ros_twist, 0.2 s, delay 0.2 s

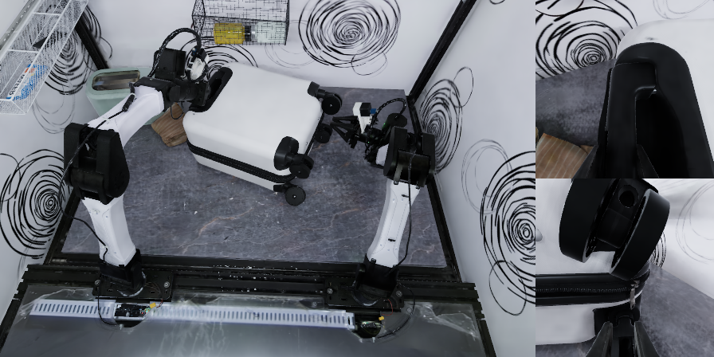R 513 -252 105, 40 92 1, 92 -40 1, 21. L 542 165 202, 71 -28 -64, -37 -93 0, 29. Camera -176 -43 894, 51 0 -86, 3 -100 2

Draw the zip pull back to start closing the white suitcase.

right_twist: {linear: {x: 0.020, y: 0.000, z: 0.004}, angular: {x: 0.06, y: -0.02, z: -0.01}}
right_gripper: {position: 0.022}
left_twist: {linear: {x: 0.000, y: 0.000, z: 0.000}, angular: {x: 0.00, y: 0.00, z: 0.00}}
left_gripper: {position: 0.022}
